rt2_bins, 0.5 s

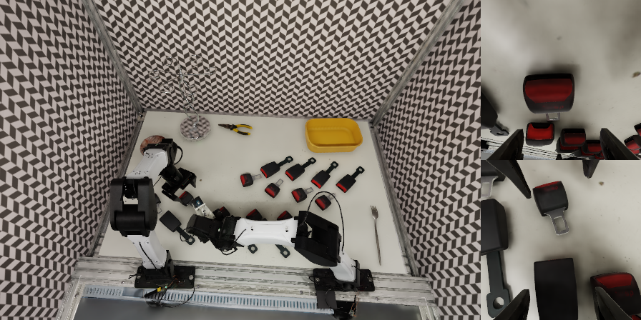R 185 177 57, 52 37 -77, 59 -81 2, 64. L 292 259 62, -13 -29 -95, 81 -59 7, 72. Camera -117 49 971, 53 0 -85, 1 -100 0

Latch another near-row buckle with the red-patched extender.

0 127 128 127 127 128 128 84 128 128 129 128 129 128 63
